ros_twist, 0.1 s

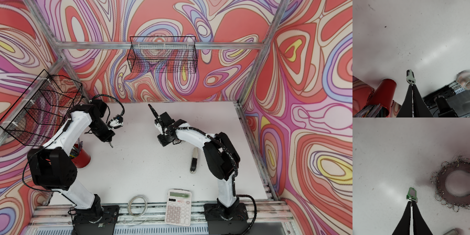R 351 -7 90, 28 31 -91, 60 -80 -8, 3. L 317 277 160, 5 -6 -100, -64 -77 1, 1. Camera -121 -65 873, 63 -1 -77, -2 -100 0

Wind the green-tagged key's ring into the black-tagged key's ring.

right_twist: {linear: {x: -0.033, y: 0.051, z: 0.035}, angular: {x: 0.21, y: -0.61, z: 0.08}}
right_gripper: {position: 0.000}
left_twist: {linear: {x: 0.000, y: 0.000, z: 0.000}, angular: {x: 0.00, y: 0.00, z: 0.00}}
left_gripper: {position: 0.000}
